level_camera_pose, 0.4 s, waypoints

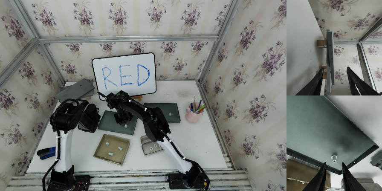R -113 816 467, 4 100 -1, 91 -3 41, 33. L -430 782 600, -75 1 66, 0 -100 2, 50. Camera 863, 0 76 65, 100 0 0
R472704367504600499591497541033 L392695400425501566500400502050

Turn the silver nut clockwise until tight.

R473704366505600498592496540034 L392695400425501566500400502051
